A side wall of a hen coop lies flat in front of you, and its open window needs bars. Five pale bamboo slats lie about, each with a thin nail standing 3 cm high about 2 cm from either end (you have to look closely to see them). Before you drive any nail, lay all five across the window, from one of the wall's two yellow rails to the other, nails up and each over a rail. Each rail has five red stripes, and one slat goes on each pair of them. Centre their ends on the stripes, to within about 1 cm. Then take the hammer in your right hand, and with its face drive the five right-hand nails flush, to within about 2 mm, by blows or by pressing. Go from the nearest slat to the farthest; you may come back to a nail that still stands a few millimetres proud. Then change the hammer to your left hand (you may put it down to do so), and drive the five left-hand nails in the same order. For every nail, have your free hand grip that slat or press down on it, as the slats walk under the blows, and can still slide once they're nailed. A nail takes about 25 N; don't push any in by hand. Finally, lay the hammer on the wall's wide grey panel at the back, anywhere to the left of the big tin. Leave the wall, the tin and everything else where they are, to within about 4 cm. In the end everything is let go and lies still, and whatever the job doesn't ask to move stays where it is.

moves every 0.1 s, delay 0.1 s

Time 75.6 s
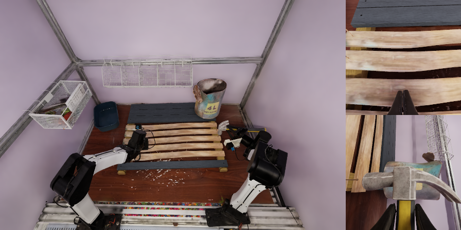C550 R572681378438508578500400510025 L443703373499567574600502500000

L501497503
L501496502
L501497502
L501498501
hold
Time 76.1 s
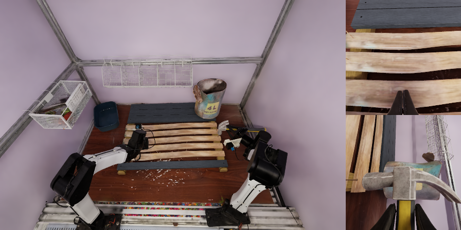C550 R572681378438508578500400510025 L444702374499567574600501500000

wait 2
R499504499 L500506500
R499508499 L500513501
R499511499 L498520496498500501500
R499516499 L496526491494500502500
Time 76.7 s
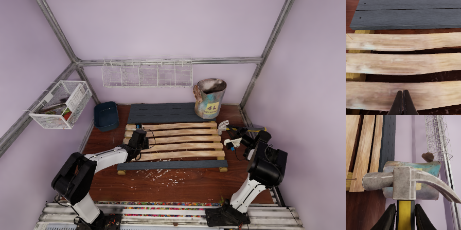C550 R572681378438507578499400508025 L444703374500566575600501500000

R499523499 L493528485492501504500
R499526499 L492531481490501504500
R497539495491501505490 L489538474486501506500
R496550491484503508490 L486547467482501507500
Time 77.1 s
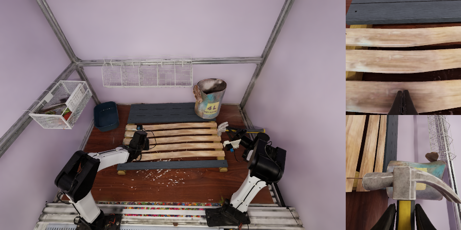C550 R573685378438507578498400508025 L444706374499568574600502499000

R493571485474504513490 L483556459478502509500
R490592478465506517490 L480566451473502511500
R489596477463506518490 L479565451474502511500
R488600475461507518490 L480564452474502511500
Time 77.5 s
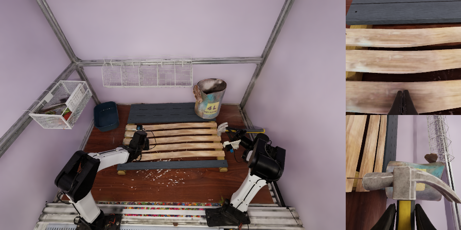C550 R572685378438506578498400505025 L444706374500567574600501499000

R488604474460507519490 L480564452474502511500
R487608472458507519490 L480564452473502511500
R486611470457507520490 L480564452473502511500
R485611467456507520490 L480564452473502511500
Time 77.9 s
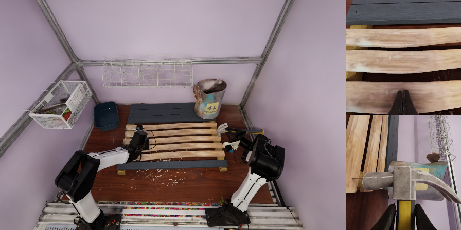C550 R573688378438506578499400507025 L444706374500567574600501499000

R483612465455507520490 L480564452474502511500
R481612462454507520490 L480564452473502511500
R480612459454506521490 L480564452473502511500
R478614457453506521490 L480564452473502511500
